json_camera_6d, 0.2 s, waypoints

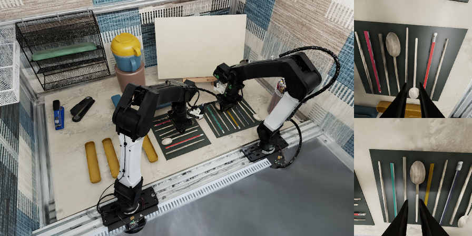R 225 -44 1130, -8 57 82, 92 -28 29, 23. L 16 50 1033, 5 61 79, 46 68 -56, 22. Camera 851, 0 -67 -74
{"right": {"position": [0.225, -0.044, 1.130], "rotation": [-0.393, -0.773, 0.498, 0.916, -0.280, 0.289], "gripper": 0.023}, "left": {"position": [0.016, 0.050, 1.033], "rotation": [0.884, -0.395, 0.249, 0.465, 0.685, -0.562], "gripper": 0.022}}

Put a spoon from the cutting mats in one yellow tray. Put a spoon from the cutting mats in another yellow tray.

{"right": {"position": [0.231, -0.035, 1.135], "rotation": [-0.399, -0.761, 0.511, 0.914, -0.286, 0.287], "gripper": 0.022}, "left": {"position": [0.015, 0.060, 1.045], "rotation": [0.894, -0.387, 0.227, 0.443, 0.683, -0.581], "gripper": 0.022}}
